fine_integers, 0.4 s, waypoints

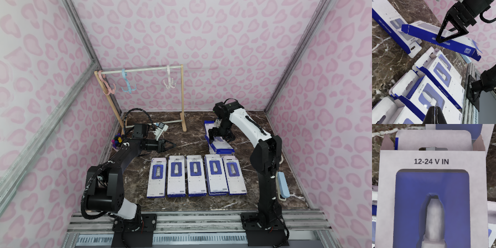R 362 -123 144, -10 14 -99, 8 -99 -15, 89. L 312 128 188, 15 -93 -33, -63 -35 70, 0. Camera -119 65 876, 64 -1 -77, -1 -100 0
36182,-12321,14366,-29926,-1345,1453,8913,31221,12830,18835,18707,-5543,6072,0

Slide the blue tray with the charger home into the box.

31372,-13732,16516,-29157,12591,629,8741,30506,6133,18480,20250,-4332,7236,0
